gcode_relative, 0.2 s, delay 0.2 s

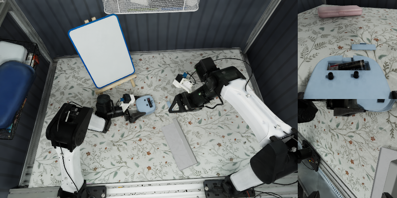R 287 -101 197, -10 66 -74, 30 -69 -66, 64. L 387 51 37, 28 -94 -18, -96 -28 1, 87. Camera 19 10 836, 45 0 -89, -5 -100 -2

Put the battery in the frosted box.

T1 G91 G1 X17.0 Y21.5 Z-7.0 A-7.1 B-2.1 C0.3 S49.4
T2 G91 G1 X0.0 Y0.0 Z0.0 A0.0 B0.0 C0.0 S77.3
